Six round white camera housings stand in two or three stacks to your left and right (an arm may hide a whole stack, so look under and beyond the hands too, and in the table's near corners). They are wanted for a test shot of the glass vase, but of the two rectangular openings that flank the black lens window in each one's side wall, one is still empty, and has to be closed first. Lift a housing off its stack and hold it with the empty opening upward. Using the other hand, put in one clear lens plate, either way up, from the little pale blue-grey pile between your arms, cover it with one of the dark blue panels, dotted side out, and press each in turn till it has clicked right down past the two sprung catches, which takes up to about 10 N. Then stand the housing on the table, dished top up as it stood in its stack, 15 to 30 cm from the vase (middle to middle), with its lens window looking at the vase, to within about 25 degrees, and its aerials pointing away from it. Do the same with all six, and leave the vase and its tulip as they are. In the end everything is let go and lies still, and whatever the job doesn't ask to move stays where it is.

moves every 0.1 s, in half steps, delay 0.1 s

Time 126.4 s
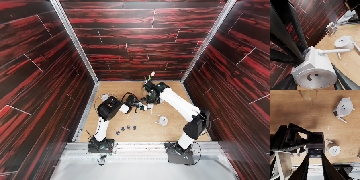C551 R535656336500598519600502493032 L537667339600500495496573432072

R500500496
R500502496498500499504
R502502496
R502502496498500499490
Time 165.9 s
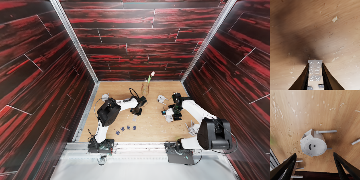C551 R586685320503600498489502599094 L504701329501600500594499466032

R492488503502498505500
R493490501
R494494498
R495498496
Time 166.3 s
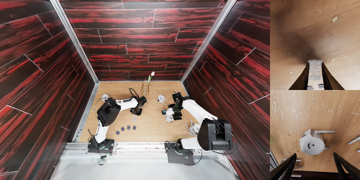C551 R585684321501600500487500599094 L504701329501600500594499466032

hold
hold
hold
hold
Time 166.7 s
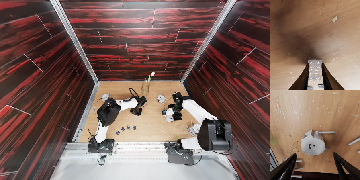C551 R584684320500600499488501599094 L504701329501600500594499466032

R504512500500508500500
R509522499500512500500
R509532499500512500500
R507542499500508500500
R503548497
R501552498
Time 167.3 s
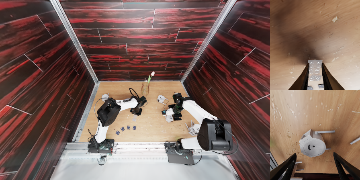C551 R585686321500600501491499600094 L504701329501600500594499466032

R503544499
R502544496
R502540496
R501542492
